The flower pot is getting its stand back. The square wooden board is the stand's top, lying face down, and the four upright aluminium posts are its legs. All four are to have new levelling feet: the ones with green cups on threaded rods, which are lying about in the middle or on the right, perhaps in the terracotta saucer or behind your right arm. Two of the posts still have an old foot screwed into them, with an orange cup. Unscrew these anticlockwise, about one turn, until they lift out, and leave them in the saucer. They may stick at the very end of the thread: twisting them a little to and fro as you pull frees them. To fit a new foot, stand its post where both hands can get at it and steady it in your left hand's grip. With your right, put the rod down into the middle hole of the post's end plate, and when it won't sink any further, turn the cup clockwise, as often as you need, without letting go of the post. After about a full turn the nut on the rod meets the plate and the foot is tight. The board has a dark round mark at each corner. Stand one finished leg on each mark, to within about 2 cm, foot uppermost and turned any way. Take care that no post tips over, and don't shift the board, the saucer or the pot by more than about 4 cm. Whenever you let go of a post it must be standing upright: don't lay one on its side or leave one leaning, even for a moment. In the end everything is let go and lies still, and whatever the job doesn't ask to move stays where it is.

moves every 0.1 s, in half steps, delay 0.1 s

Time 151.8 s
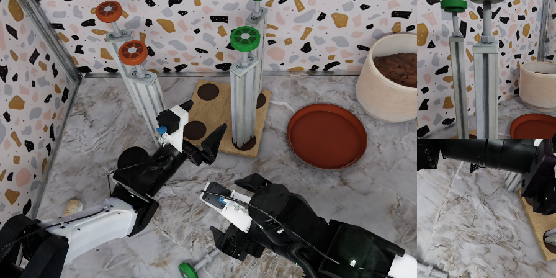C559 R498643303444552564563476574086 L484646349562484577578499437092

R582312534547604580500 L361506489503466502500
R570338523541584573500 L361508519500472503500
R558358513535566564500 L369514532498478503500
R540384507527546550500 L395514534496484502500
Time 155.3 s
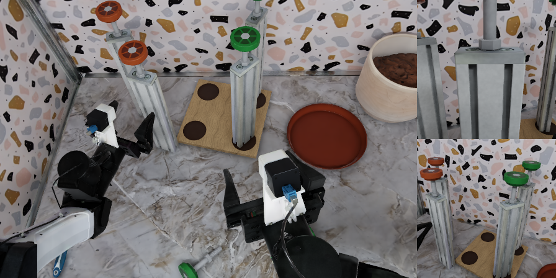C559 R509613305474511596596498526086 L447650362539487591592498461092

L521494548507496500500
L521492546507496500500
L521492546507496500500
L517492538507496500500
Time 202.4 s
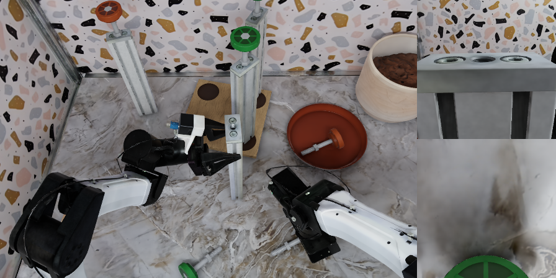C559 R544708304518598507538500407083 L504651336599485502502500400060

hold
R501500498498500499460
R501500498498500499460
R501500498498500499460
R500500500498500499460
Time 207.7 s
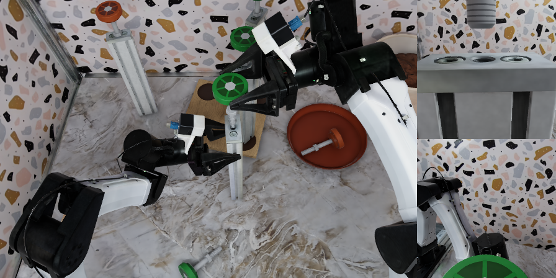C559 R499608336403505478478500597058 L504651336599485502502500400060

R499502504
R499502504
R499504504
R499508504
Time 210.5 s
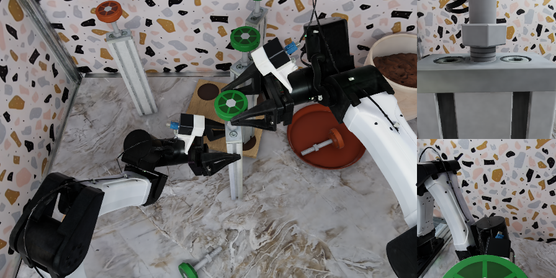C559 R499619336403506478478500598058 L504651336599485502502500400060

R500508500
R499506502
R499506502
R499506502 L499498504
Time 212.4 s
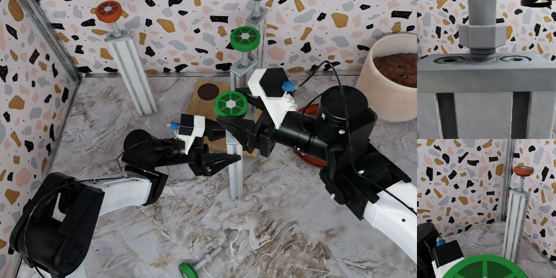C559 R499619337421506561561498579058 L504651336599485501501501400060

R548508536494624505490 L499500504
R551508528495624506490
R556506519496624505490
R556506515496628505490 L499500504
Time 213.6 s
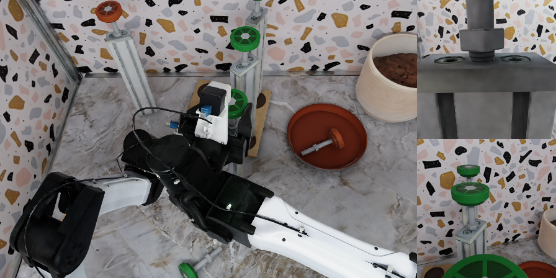C559 R501619339538506592592500462058 L503651337599484502502500400060

R507504498501512498490
R504502501501510498490
R503502502501508498490
R502502501501508498490
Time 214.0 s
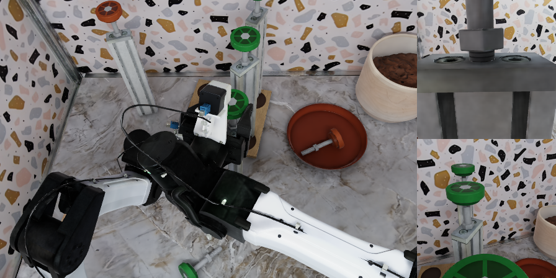C559 R501619339540507592592500460058 L504651337599484502502500400061

R502502501501508498490
R502502501501508498490
R502502501501508498490
R502502501502506497490
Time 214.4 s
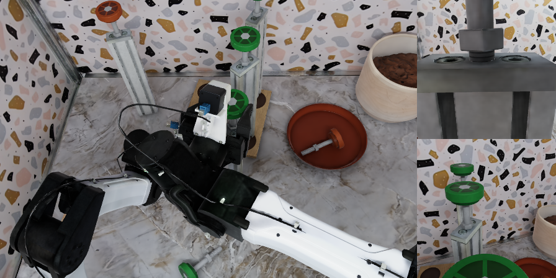C559 R501619339540507591591500459058 L504651337599484502502500400061

R500502500501506498490
hold
hold
hold
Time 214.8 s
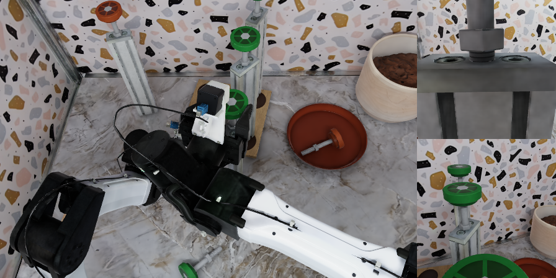C559 R501619339543506590590500457058 L504651337599484502502500400061

hold
hold
R500502500501500498531
R502502501500500500531
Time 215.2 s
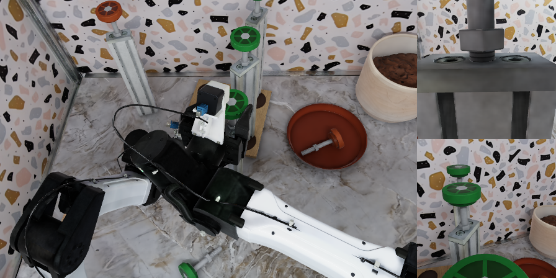C559 R501619339543506590590500457059 L504651337599484502502500400061

R502502501500500500527
R502492501
R503488500
R503488500
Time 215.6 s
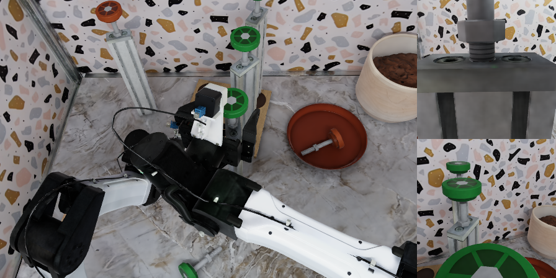C559 R501621339543506590590498457086 L504651337599484502502500400061

R503488500
R500488500502494504500
R496486502502490507500
R494484505502476507500
R491478506502462507500
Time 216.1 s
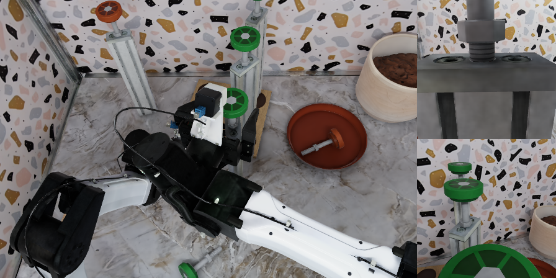C559 R500621339541506591591499459086 L504651337599484502502500400061

R479468504508430503500
R463456502512402504500
R453464492510378503500
R442470484508366503500
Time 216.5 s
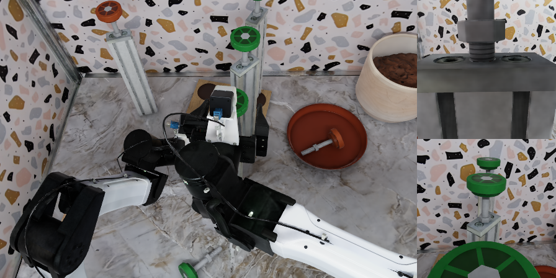C559 R502621340507508599600498493086 L504651337599484502502500400061

R439482472506362502500
R433496463503362500500
R433504453504364498500
R437504443504364498500
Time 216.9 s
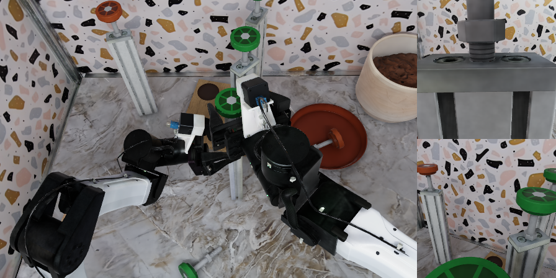C559 R501620341453508588588500547086 L504651337599484502502500400061

R447500433506364499500
R455494426507364500500
R462494427506360502500
R469490427508358503500
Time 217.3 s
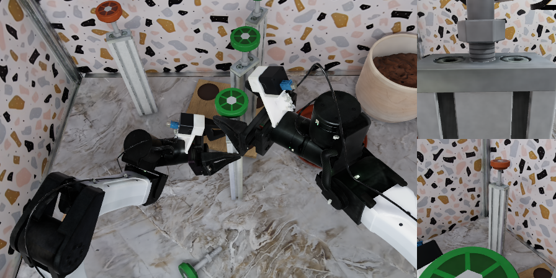C559 R500620340414508550550501586086 L504651337599484502502500400061

R483492430506364505500
R495496429502370507500
R499502442498400503500
R501508458494428501500
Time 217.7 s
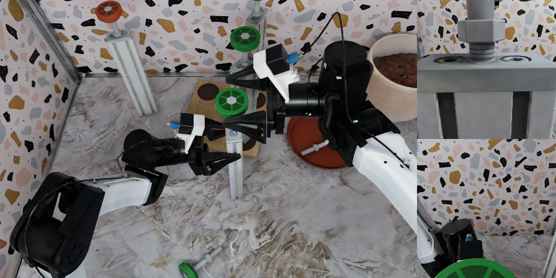C559 R498619338400504497497499600086 L504651337599484502502500400061

R501508468496456499500
R500508480496474499500
R501512488494484498500
R499512494493490500500
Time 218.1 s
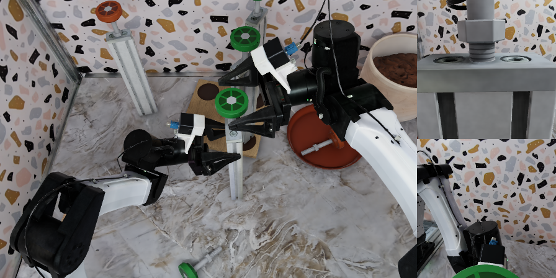C559 R498617337402504483483497598086 L504651337599484502502500400061

R501514496493492500500
R502512494493492500500
R500514493493492500500
R500512493493492500500
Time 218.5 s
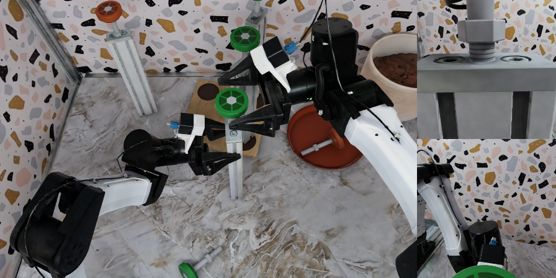C559 R498618337402505483482497598086 L504651337599484502502500400061

R500510493493492500500
R500510493493492500500
R501508496494494501500
R501506496496496502500
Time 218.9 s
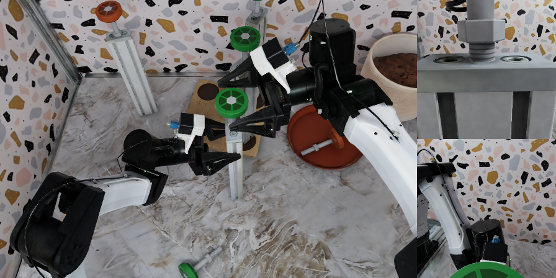C559 R498619336402504480480499598086 L504651337599484502502500400061

R501502496
hold
R501496498
R501494498
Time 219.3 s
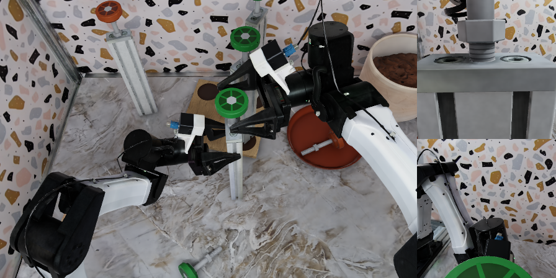C559 R498619336402503479479500598086 L504651337599484502502500400061

R501496498
R500498497
R501496496
R501494496
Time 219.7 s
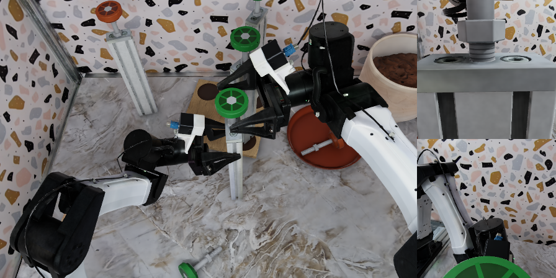C559 R498620336402503479479501598086 L504651337599484502502500400061

R501492496
R501492496
R501492496
R501496498
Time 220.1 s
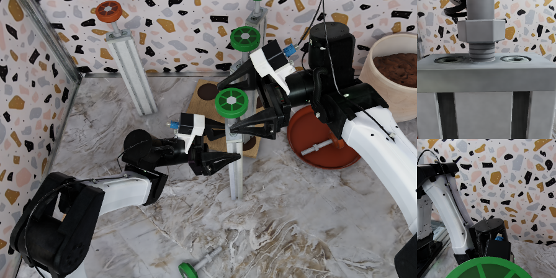C559 R498619336402503479479500598086 L504651337599484502502500400061

hold
R500504503
R499504504
R500504503
R499504504498500499460
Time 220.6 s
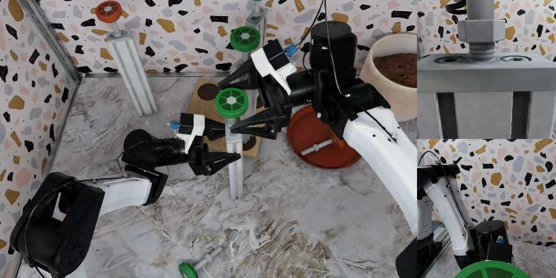C559 R498619336402503479479499598086 L504651337599484502502500400061

R500504503498500499460
R499502502498500499460
R499500502498500499460 L499500504
R499500502498500499460 L498500506
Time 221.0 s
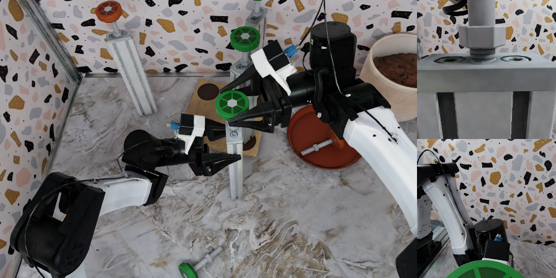C559 R498619336402504480480499598058 L504651336599484501501501400061

R499500502498500499460 L498500506
R496502505498506499490 L498500506
R496500509500514500490 L498498506
R495496516502534501490 L498500506
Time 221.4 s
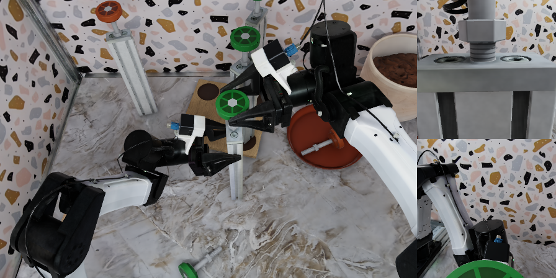C559 R498619336402504480480500598058 L504651336599484501501501400061

R496486519503552502490 L498500506
R502484534502588504490 L499500504
R511484548500614507490 L498498506
R521492548498628506490 L498500506
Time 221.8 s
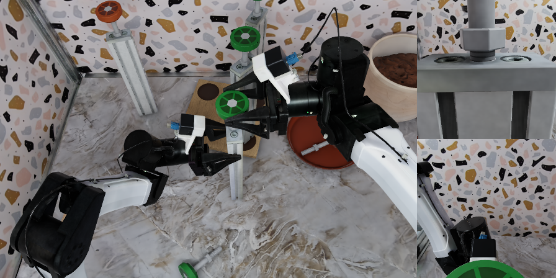C559 R498619337401505513513499599058 L504651336599484501501500400061

R528498549498630503490 L498500506
R536500545498626503490 L498500506
R541502538496624505490 L499500504
R546502532498622506490 L498498503
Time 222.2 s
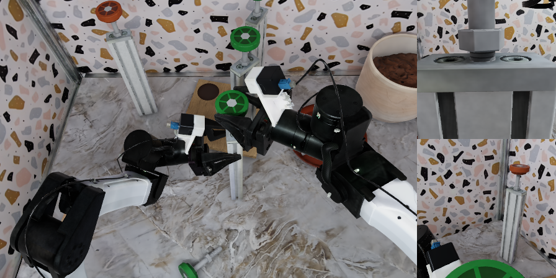C559 R498620339423507563563499577058 L504651337599484502502500400061

R552502524501622506490
R555500516501622506490
R558500509502622507490
R556500505502626507490
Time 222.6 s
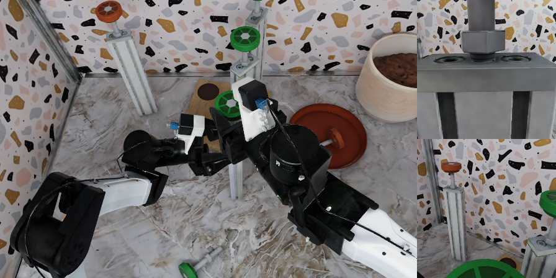C559 R499620339465507593593498536058 L504651336599484502502500400061

R556500499504628505490 L499500504
R552500491505622504490 L499500504
R548500483506616502490
R535502484504588501490
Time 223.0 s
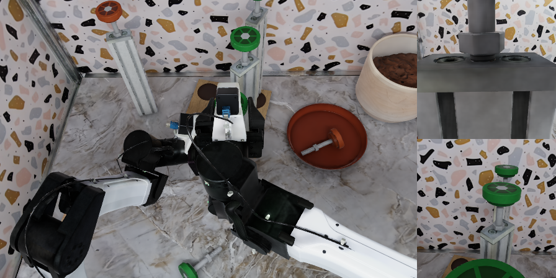C559 R501620340518505598598498482058 L503651337599484502502500400061

R522504487503560500490
R514502491503536500490
R508502493502522501490
R506498495503514502490
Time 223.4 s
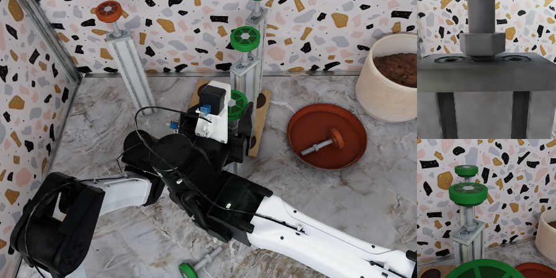C559 R501620340539505592592498461058 L503651337599484503503500400061

R504498495503510502490
R504496495503506502490
R504496495503506502490
R504496495503506502490
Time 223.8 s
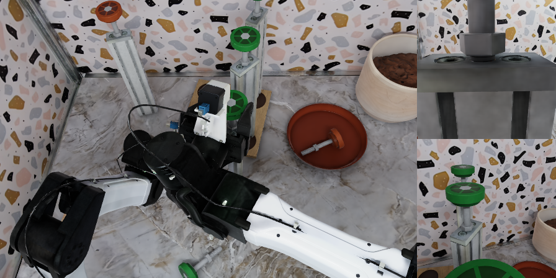C559 R501620340540505592592498460058 L503651337599484503503500400061

R504496495503506502490
R502496494503506502490
R504496495503506502490
R502498494503506502490
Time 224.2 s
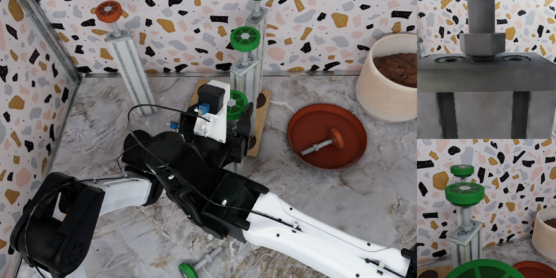C559 R501620340541505591591499459058 L503651337599484503503500400061

R502498497
R502496497
R502498497
R501498498
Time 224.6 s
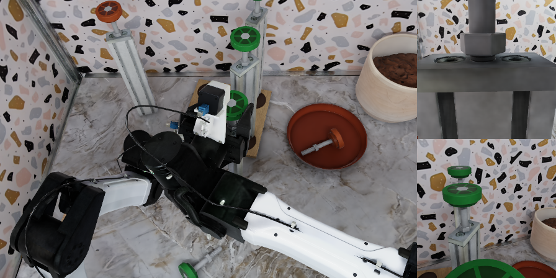C559 R501620340542504591591500458058 L503651337599484502502500400061

hold
R501498498500500500531
R501498498500500500531
R500498500500500500527
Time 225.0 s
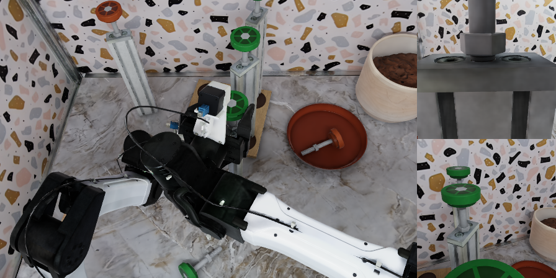C559 R502619339544504590590500456086 L504651337599484502502500400061

R496500502
R495502504
R495504504
R495504504
R491502506500488500500
R490500507499482502500
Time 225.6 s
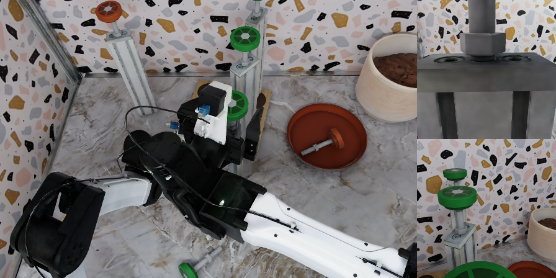C559 R502619339543504590590500457087 L504651337599484502502500400061

R487494508502462501500
R487478508505446504500
R476474499508412503500
R461468498509388504500
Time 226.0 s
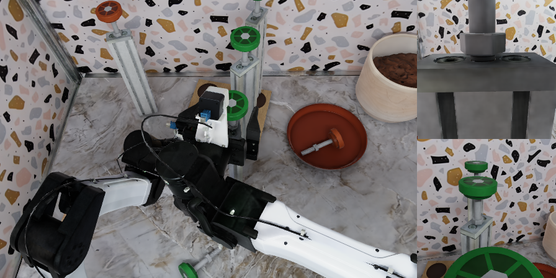C559 R500622339522506597597497478087 L503651337599484502502500400061

R460474490506376505500
R453478482505372504500
R449488472503372502500
R446500462503374500500
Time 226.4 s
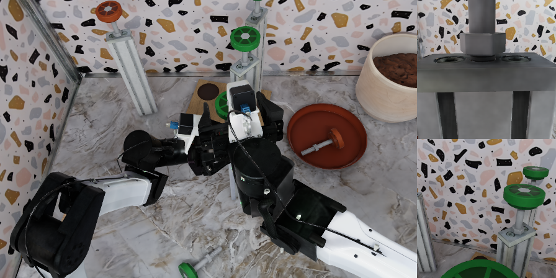C559 R501619340469506595595500531087 L503651337599484502502500400061

R449502454504374498500
R457502448504376498500
R464498441506374499500
R469498434506374499500
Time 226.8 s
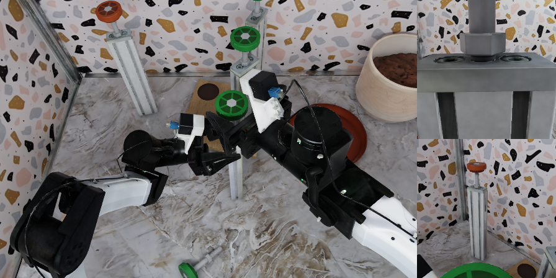C559 R499620340426507567567501574087 L503651337599484502502500400061

R474496438506370499500
R482496437506368502500
R495498439503374502500
R507504440500382503500
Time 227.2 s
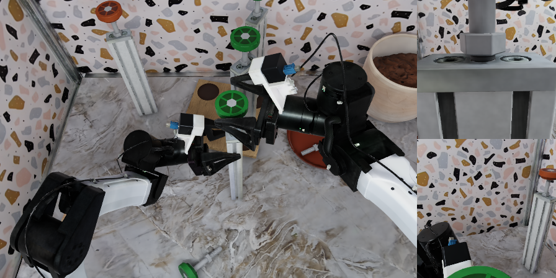C559 R497619339402505518518500598087 L503651337599484502502500400061

R508508453499412502500
R510510467496440502500
R508512479494464501500
R507508490497480500500
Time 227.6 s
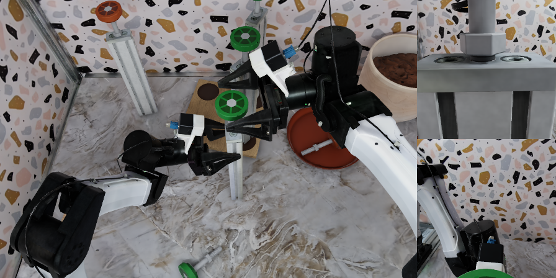C559 R497618336401504484483499599087 L503651337599484502502500400061

R508506499498490499500
R506508502498494499500
R506510502
R506514502494496501500
